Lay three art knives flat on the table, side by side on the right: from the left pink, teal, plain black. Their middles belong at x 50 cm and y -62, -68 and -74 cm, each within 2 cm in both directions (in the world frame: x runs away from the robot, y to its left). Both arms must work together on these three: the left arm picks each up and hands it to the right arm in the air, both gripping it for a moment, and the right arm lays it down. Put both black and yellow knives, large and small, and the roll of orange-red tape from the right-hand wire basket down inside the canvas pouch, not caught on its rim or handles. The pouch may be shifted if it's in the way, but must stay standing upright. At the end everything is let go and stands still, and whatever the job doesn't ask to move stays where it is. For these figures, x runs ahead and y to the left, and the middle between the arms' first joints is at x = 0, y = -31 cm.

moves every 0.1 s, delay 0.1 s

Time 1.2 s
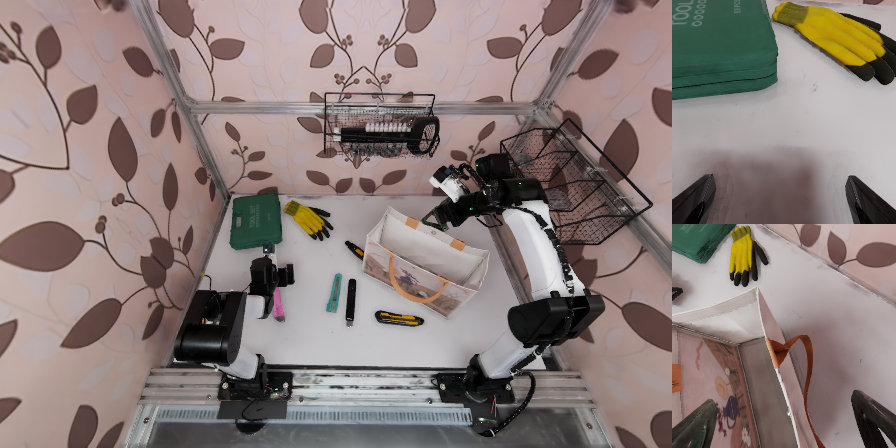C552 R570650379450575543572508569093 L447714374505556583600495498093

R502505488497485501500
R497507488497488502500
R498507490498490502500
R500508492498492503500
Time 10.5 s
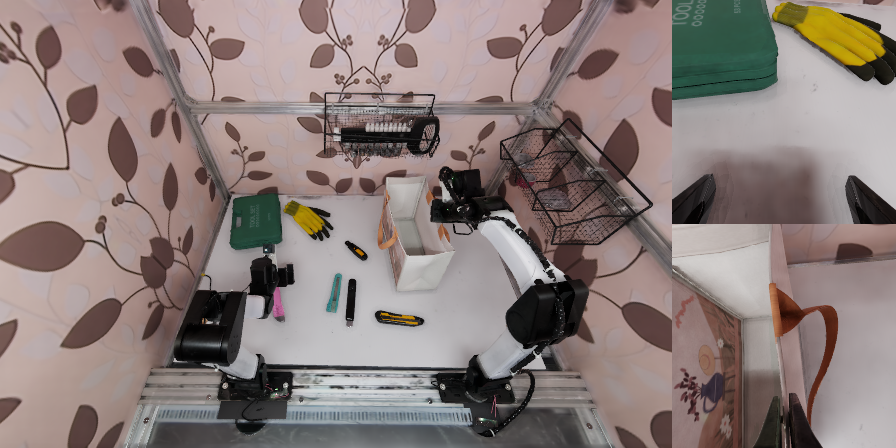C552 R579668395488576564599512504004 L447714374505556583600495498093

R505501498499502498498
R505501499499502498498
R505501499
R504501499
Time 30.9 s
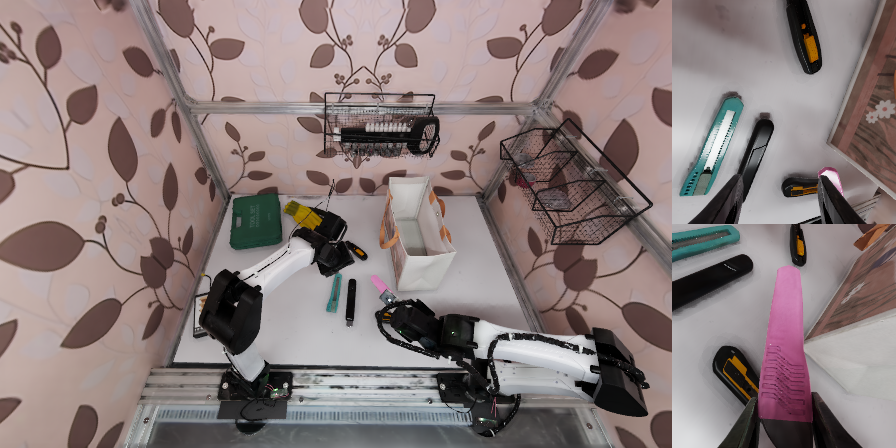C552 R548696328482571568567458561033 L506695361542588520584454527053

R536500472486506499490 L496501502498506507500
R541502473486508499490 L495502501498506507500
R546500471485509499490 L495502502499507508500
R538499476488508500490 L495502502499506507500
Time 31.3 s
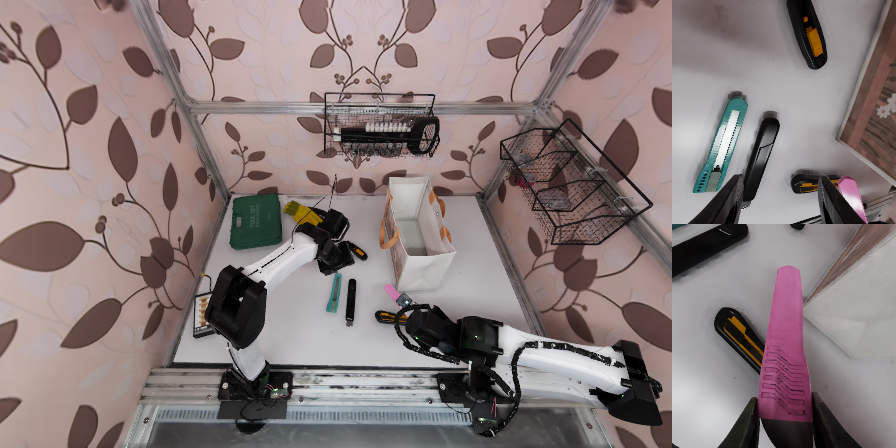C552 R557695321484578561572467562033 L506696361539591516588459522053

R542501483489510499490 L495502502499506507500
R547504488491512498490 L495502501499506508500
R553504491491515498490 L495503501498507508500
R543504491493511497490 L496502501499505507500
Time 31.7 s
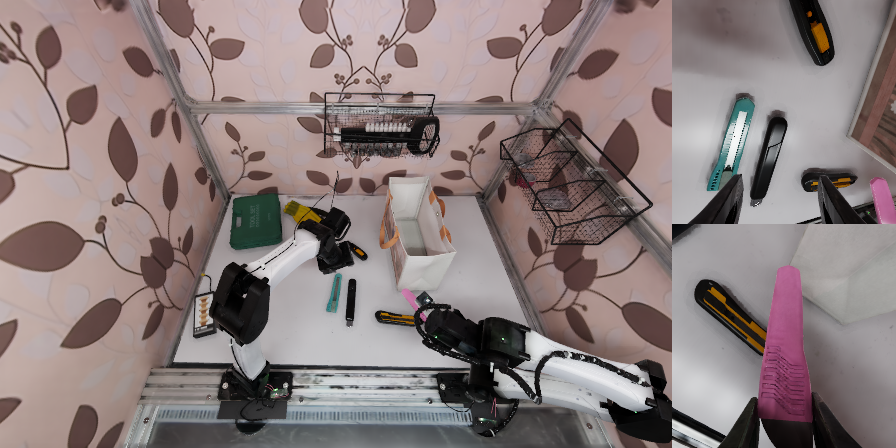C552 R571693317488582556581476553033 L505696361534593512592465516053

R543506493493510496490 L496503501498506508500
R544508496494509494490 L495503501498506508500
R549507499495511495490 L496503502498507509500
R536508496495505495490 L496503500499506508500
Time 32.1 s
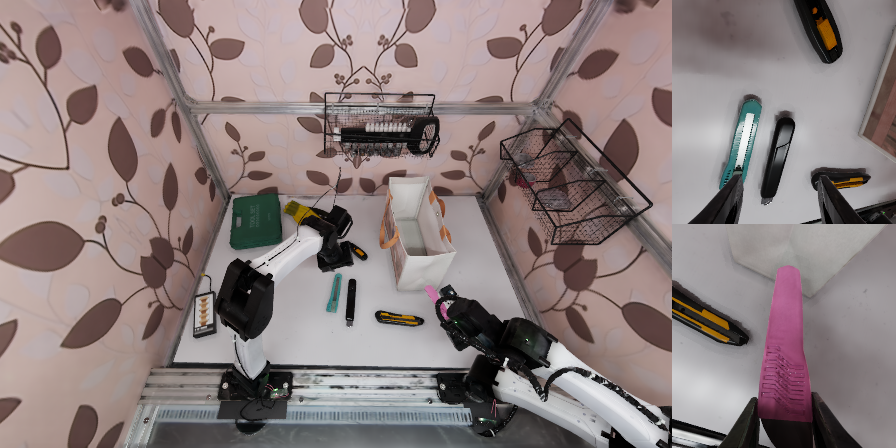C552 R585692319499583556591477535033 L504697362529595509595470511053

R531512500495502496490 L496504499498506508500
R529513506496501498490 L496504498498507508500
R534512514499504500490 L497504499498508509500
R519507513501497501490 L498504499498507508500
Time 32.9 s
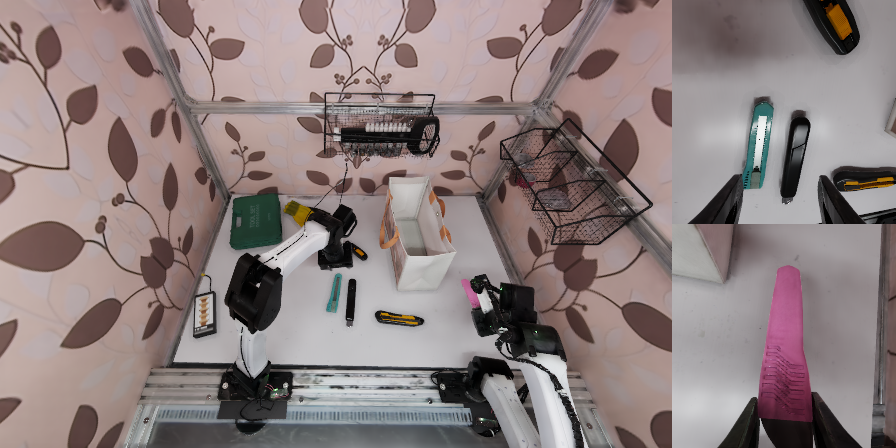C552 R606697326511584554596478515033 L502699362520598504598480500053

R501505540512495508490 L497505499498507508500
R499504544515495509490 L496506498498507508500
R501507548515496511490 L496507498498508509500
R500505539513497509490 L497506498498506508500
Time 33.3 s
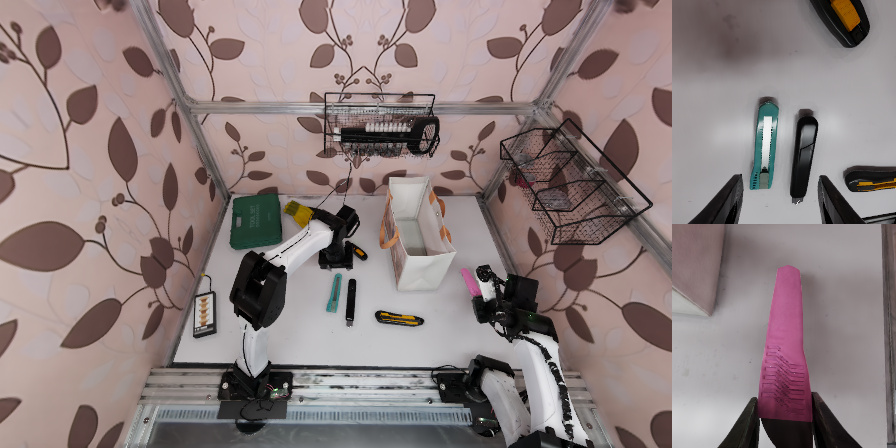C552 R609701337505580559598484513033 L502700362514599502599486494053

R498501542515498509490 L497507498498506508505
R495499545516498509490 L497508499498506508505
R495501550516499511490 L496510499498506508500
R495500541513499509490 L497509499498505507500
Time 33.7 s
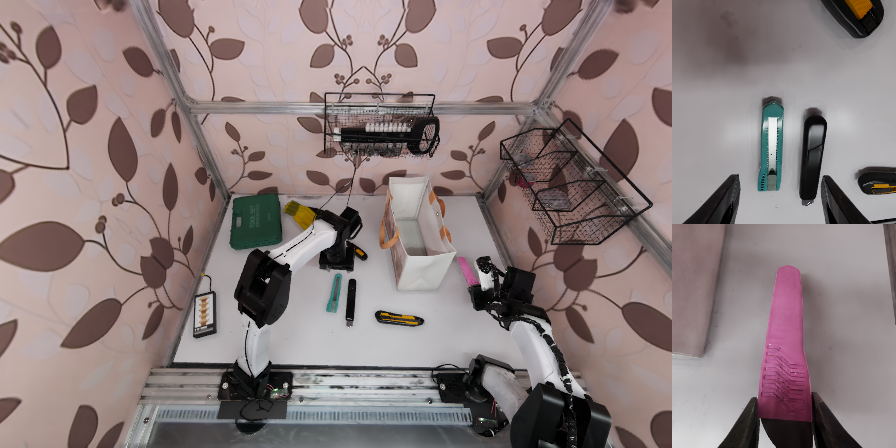C552 R610704349500575566599491512033 L501702361509600500599491488057

R492499541512500508490 L497510499499504506505
R489494544514500508490 L497511499499504506505
R487496550513500508490 L498514499499504506500
R490493542511500507490 L498514498498503506500
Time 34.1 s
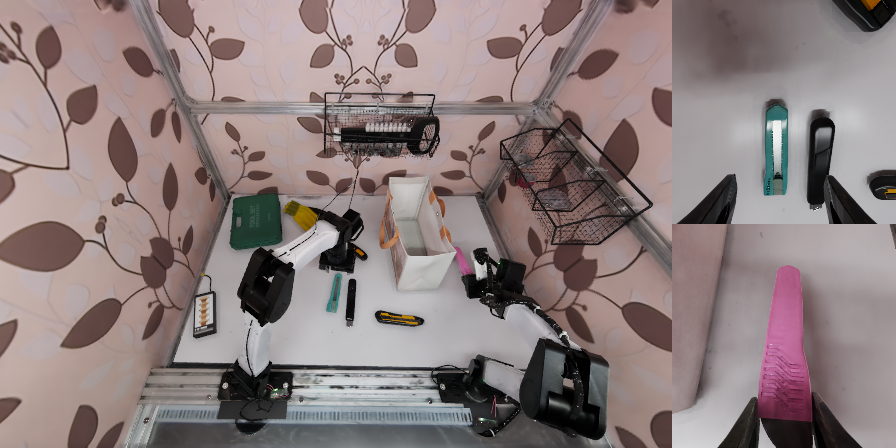C552 R609708360495571570600497509033 L501704361506600500599494485062

R490487545512501506490 L498512498498502505500
R489483548513501505490 L498509498498502504500
R486488552512502505490 L498506498499501503500
R489491541509502504490 L498506498499501503500
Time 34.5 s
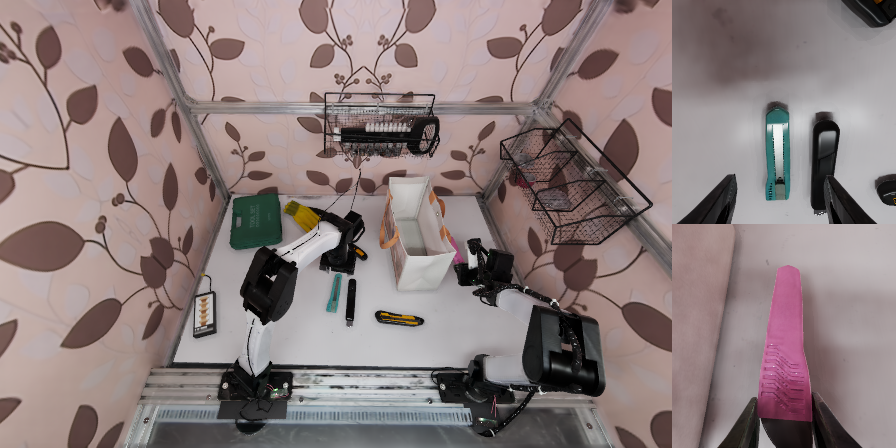C552 R606709372492567574600503509033 L501706361504600499598496483062

R490496539509503504490 L498506498499500503500
R492500538509503503490 L498506498499500503500
R491504539508502503490 L498505498
R491504535507502503490 L498502498
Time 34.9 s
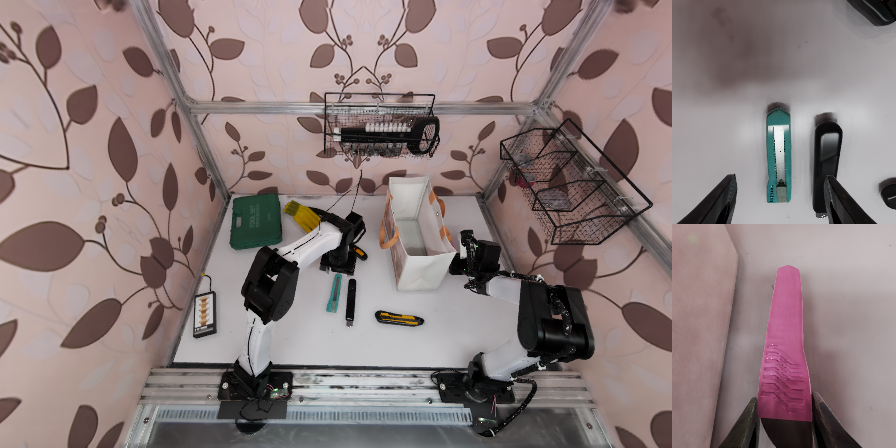C552 R603713384491563577600506507033 L501708361502600499598498482062

R494495525507501502490 L498500498
R496496518507501501490
R497500513506500501490
R496506511504500501490
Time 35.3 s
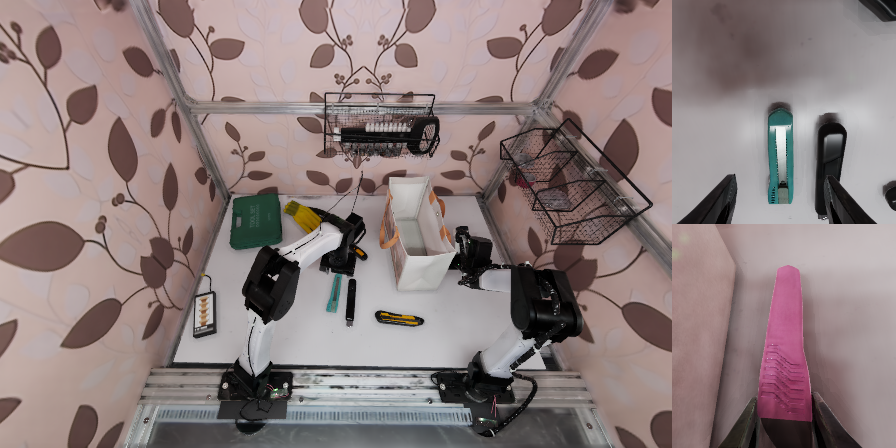C552 R602715390492560579600507505033 L500708361501600498598499482062

R495508509503500501490
R495504508504499500490
R496502508504499500490
R496502508504499500490
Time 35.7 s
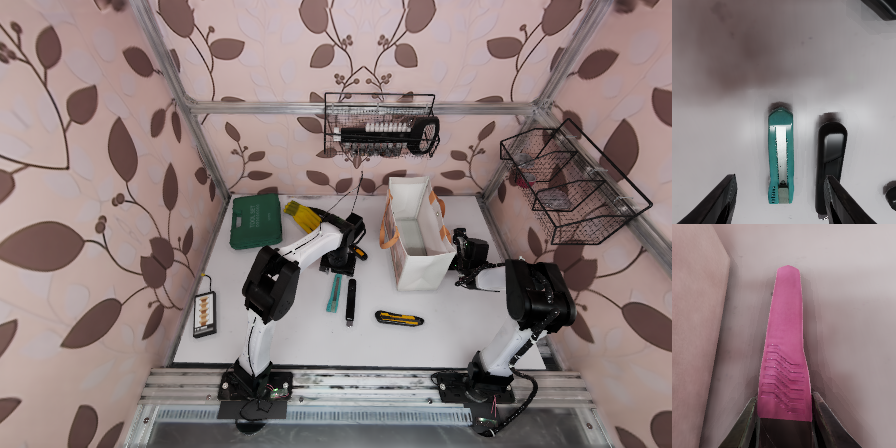C552 R602719391492560579600508505033 L500708361501600498598499482062

R496504507503499500490
R496503506
R496500506
R496499504
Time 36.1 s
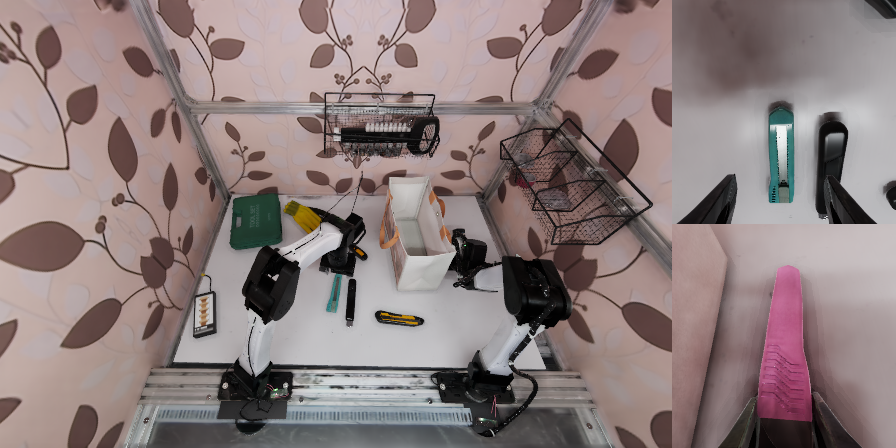C552 R602720392492559580600507505033 L500708361501600498598499482062

R496499503
R495499502
R495499502
R496499502
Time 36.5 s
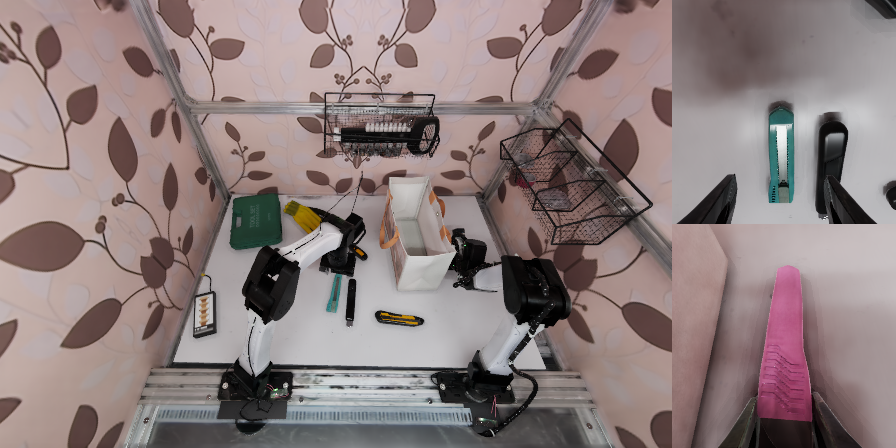C552 R601720393491559581600507505033 L500708361501600498598499482062

R498499502
hold
hold
hold
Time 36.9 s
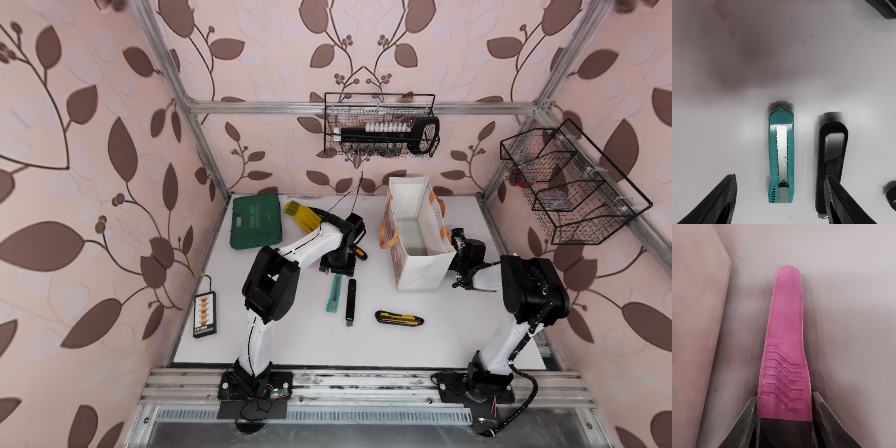C552 R601720393491558581600507506033 L500708361501600498598499482062

hold
R500500500500500500530 L501511502500500499484
R500500500500500500530 L501520503500499499484
R500500500500500500526 L501525504500499499491
L503522507
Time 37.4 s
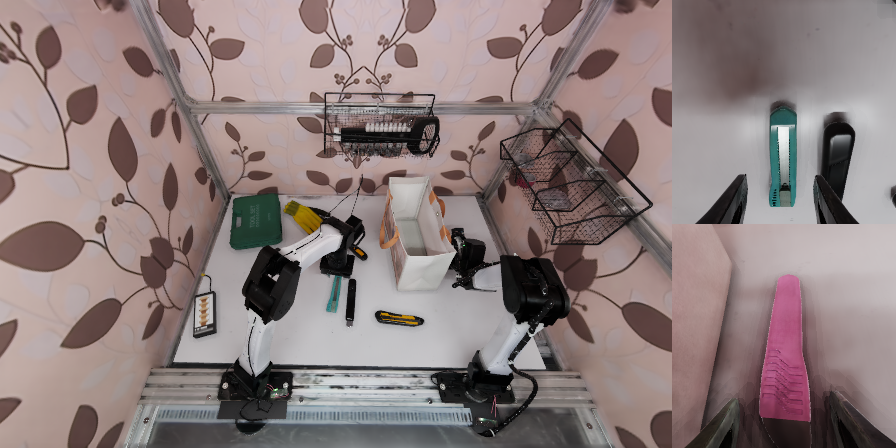C552 R601720393491557581600507506062 L499711360500600497598500482047

R500502498 L504522508
R500502498 L504523508
R500502498 L502524506
R500502498 L502523505
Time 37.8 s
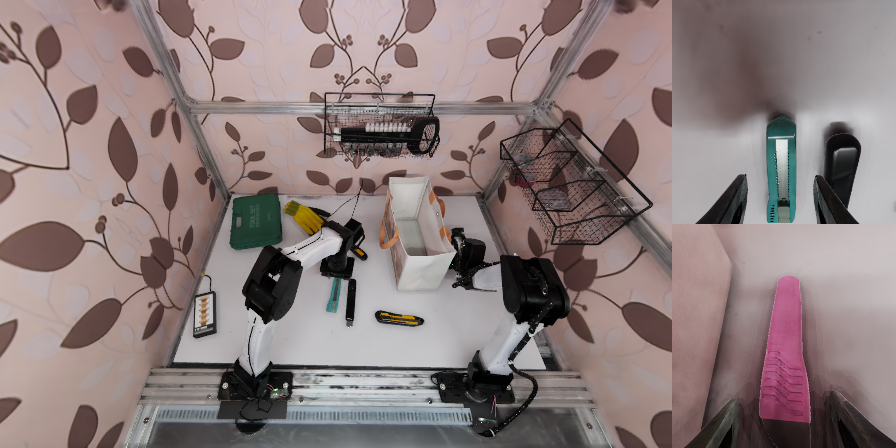C552 R601720394491557581600507506062 L500714360501600499598499482047

R500502498 L502521505
R500502498 L502520505
R500502498 L501520504
R500502498 L501519503
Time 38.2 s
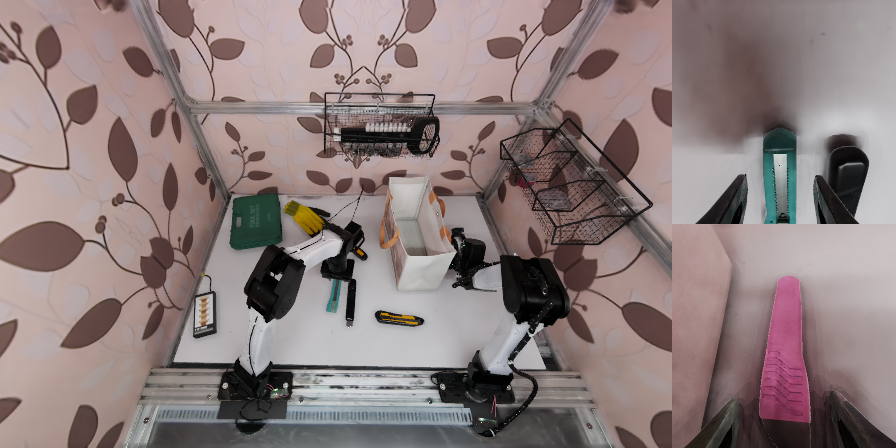C552 R601720394491557581600507506062 L500718361501600499598499482047

R500501499 L501516503
R499501499 L501514504
R500502498 L501512504
R500501499 L500512503
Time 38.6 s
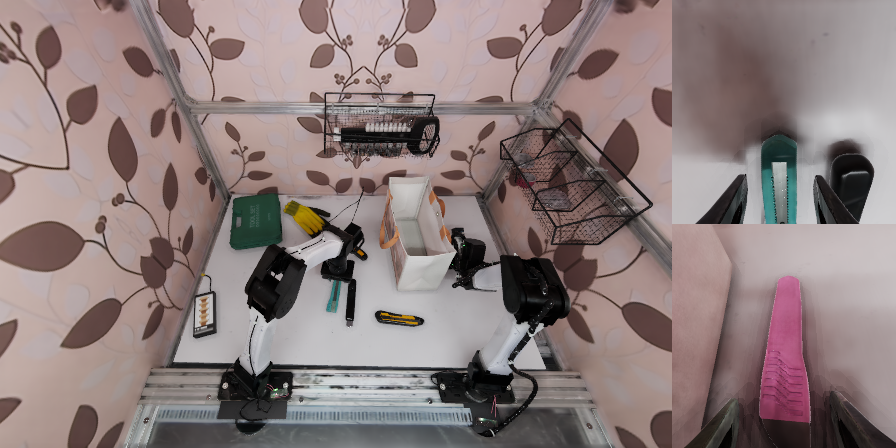C552 R601720394491557581600507506062 L500719361501600499598498482047

L500512502
R500502499 L500512502
R499501499 L501510501
L501506501
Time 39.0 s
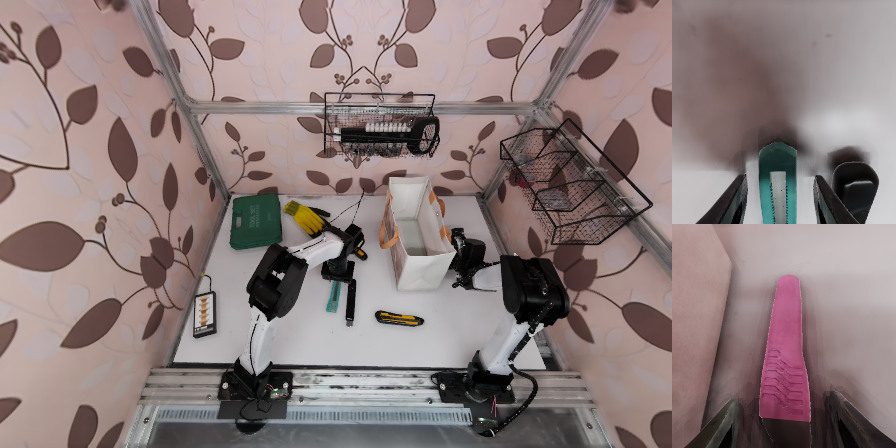C552 R601720393491558581600507506062 L500722361501600498598499482047

hold
hold
hold
hold
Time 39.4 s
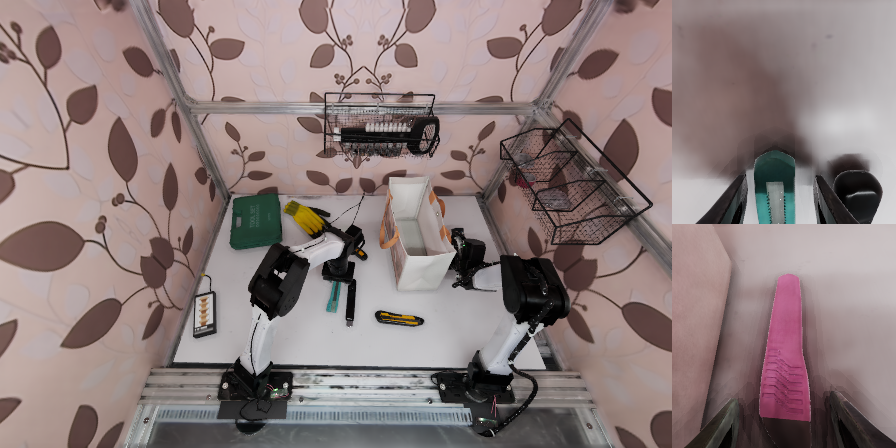C552 R601720393491558581600507506062 L501722361501600498598498482047

hold
L499499501500499500460
L499499501500499500460
L499499500500499500473
L499499500500500500474
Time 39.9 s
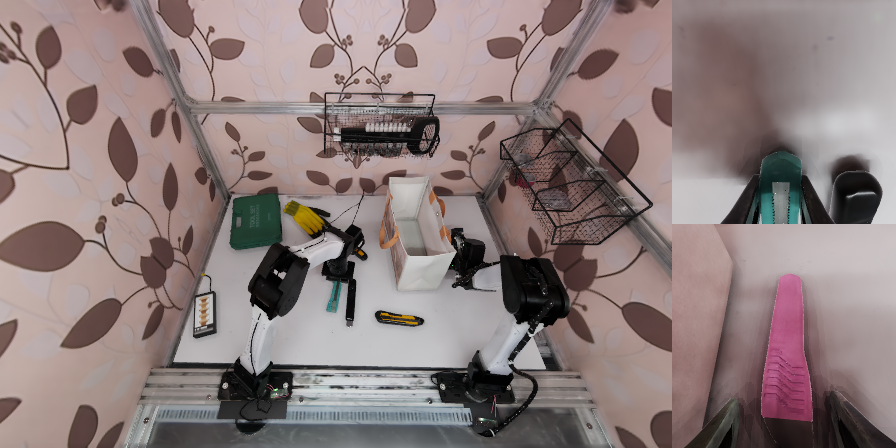C552 R601720393491558581600507506062 L501722361502600498598498483026

L500499500500500500474
L500499500500500500474
R501488499
R501475499 L500500500
R504462491501497501500 L501487499
R507450486505495501500 L501474499500499500490
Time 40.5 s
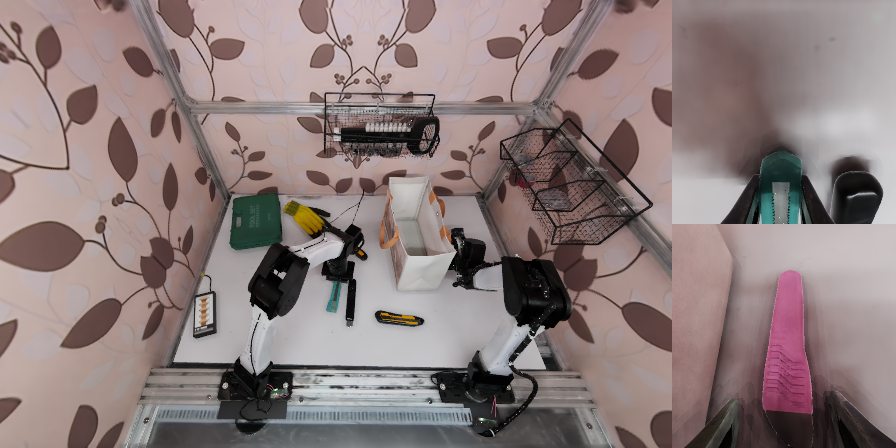C552 R600719392491560580600508506062 L501722361502600498599498483026

R509461476507490502500 L507466498500495498490
R512483463507486502500 L513460498501491496490
R509503455505483502500 L517459496501488495490
R500502454506481501500 L516464494501488495490
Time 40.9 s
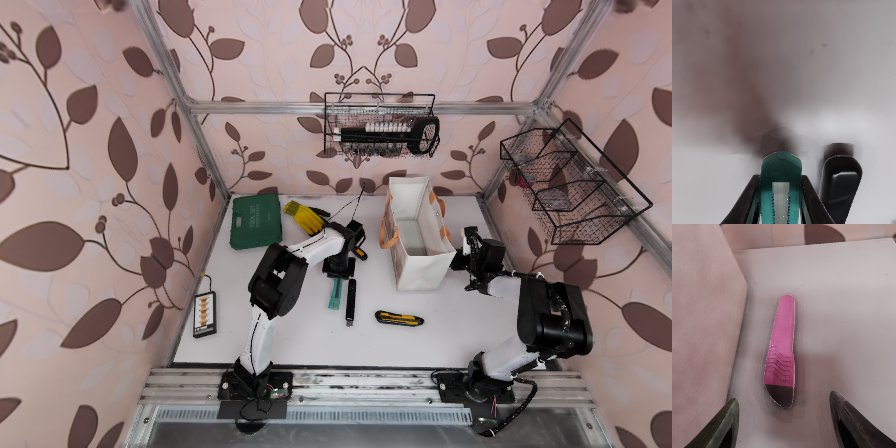C552 R606711381484556581599511512062 L502716362502600496600497491026

R492486460511479499500 L518468492502489494490
R488475463515478498500 L517473492502490494490
R484473463515479497500 L517475493502490494490
R479479460511481497500 L517475495503490494490
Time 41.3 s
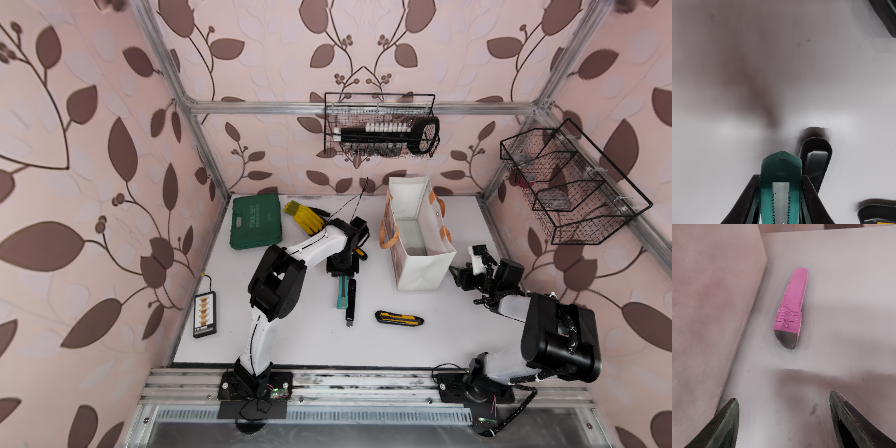C552 R606709369473550582596510526062 L505713360505600496600495500026

R474481458509481497500 L518475496503490494490
R480487471506486498500 L515476498504493495490
R479488471505487497500 L516475498504493494490
R476490469503488497500 L516476498504492494490
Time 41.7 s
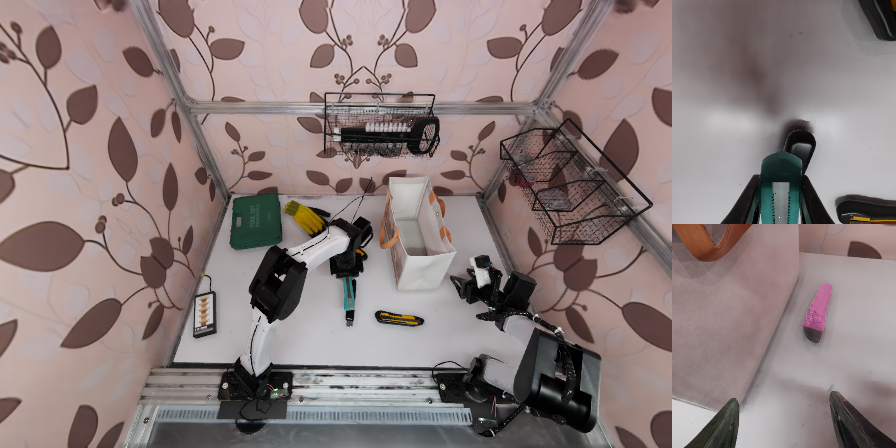C552 R601703359463544582592503539062 L508711359508600496599493510026

R473487462503488497500 L518475497504491493490
R479490472502491498500 L516476498504494494490
R476495472499492498500 L517475499504493494490
R471498470496494498500 L517475499505493493490
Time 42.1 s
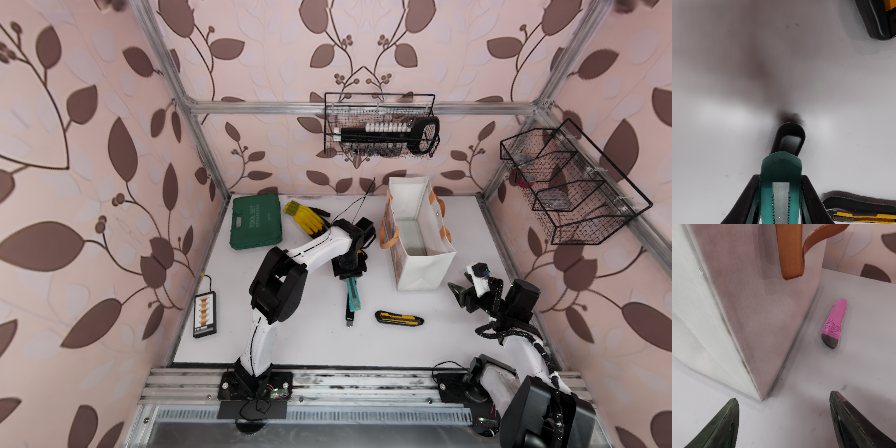C552 R595697351459540582588495546062 L511710358510599497598491518026

R466496466496494497500 L519475498504491493490
R477496475497496497500 L515477498504494494490
R479501477492500497500 L517477499504493494490
R477504477489502497500 L517476499505493493490
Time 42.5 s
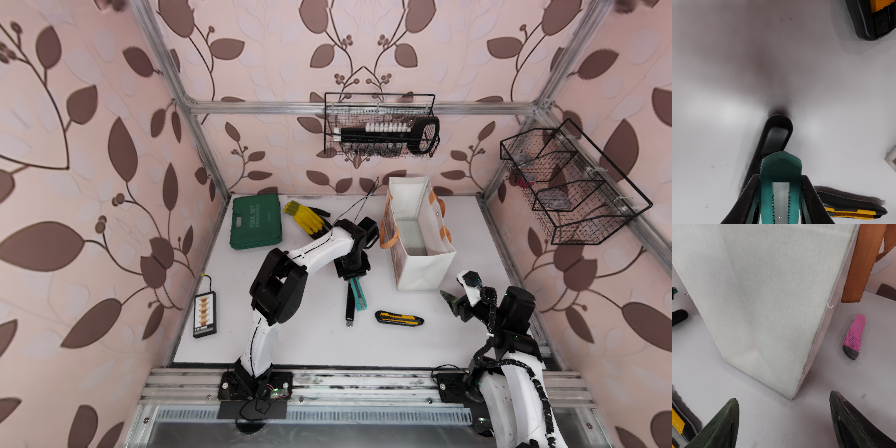C552 R585692343454540580584490553062 L514708357512599498596489526026

R469493475492502494500 L520475499505491492490
R485488485496505495500 L517476499505494493490
R490489489494510495505 L517476499505493493490
R490492490493513493505 L518475500505493493490
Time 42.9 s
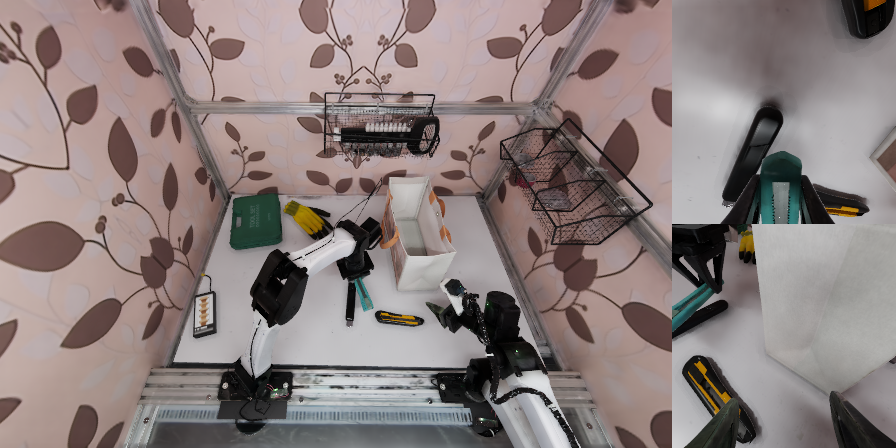C552 R573692335451547573579489560063 L516707356514599499593487533026

R477485486495510492500 L520473500505491492490
R492483495499513494500 L518474500505494492490
R499484502499519494500 L517475500505494492490
R496484503499520493500 L517475500505494493490
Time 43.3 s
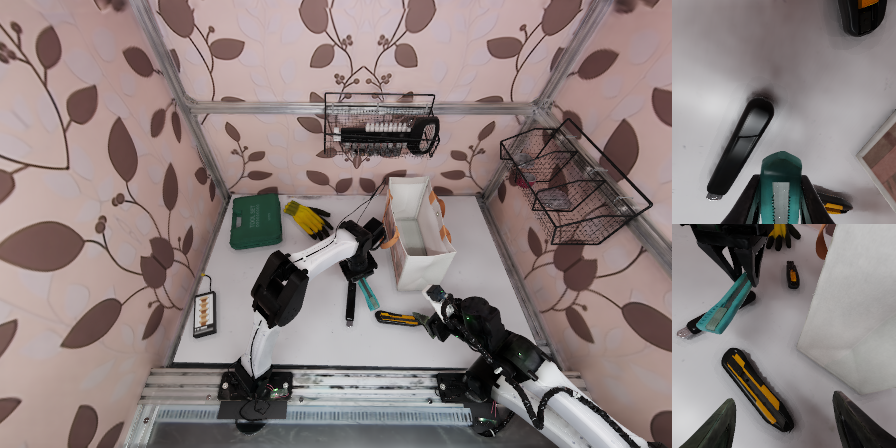C552 R562690328452556568576488564066 L519706355516599500590485540026

R479478495499514492500 L518475499505493493490
R489479501501514496500 L517475500505495493490
R492479504502516497500 L516476500505496493490
R492481503502516497500 L514476501505496493490
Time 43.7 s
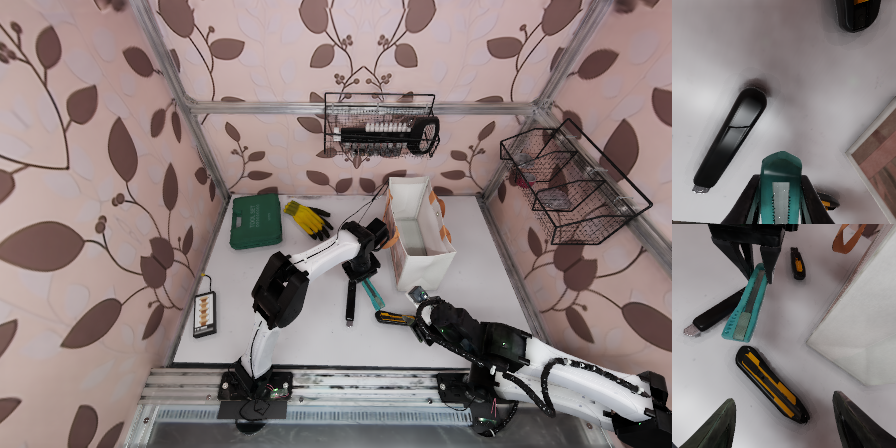C552 R554688325464565568579482559066 L522704354518598501587484547026

R483477498501511498500 L515476501505496493490
R483482498500510497500 L515476500505497493490
R493485500501509498500 L514475501506498493490
R495487503502508500500 L512476501506499494490
